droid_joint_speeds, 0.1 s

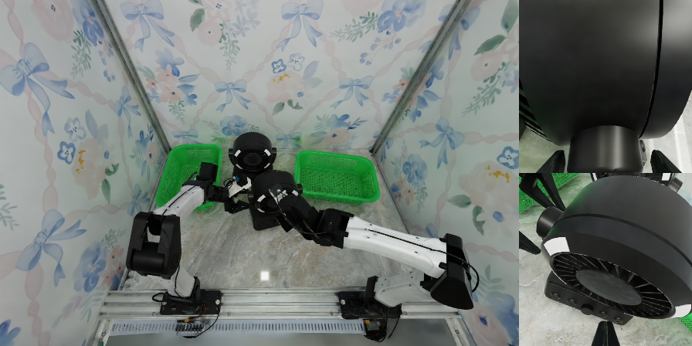R joints 62 81 67 -31 31 6, 261 -8 232, 73 28 -62, 55 -79 28, 0. L joints -8 93 60 -29 56 57, 330 118 166, 15 -86 -49, -99 -17 0, 65. Camera -114 76 882, 63 0 -78, 0 -100 0

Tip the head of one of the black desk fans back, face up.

[-0.06, 0.04, 0.04, 0.02, -0.04, -0.05, 1.00, 0.01, 0.00, 0.03, -0.03, 0.00, -0.01, 0.43]
